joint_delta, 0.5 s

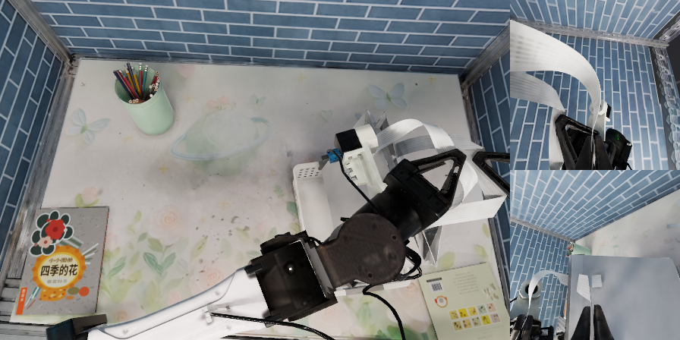R joints -24 82 102 -75 -57 8, 323 -299 399, 64 63 -44, 12 -64 -76, 4. L joints -64 116 111 11 -18 -96, 304 -232 435, 67 -73 10, 3 16 99, 3. Camera 147 -1 796, 34 1 -94, 6 -100 1

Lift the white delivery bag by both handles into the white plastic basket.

R499500503485496496497 L501497501495505508497
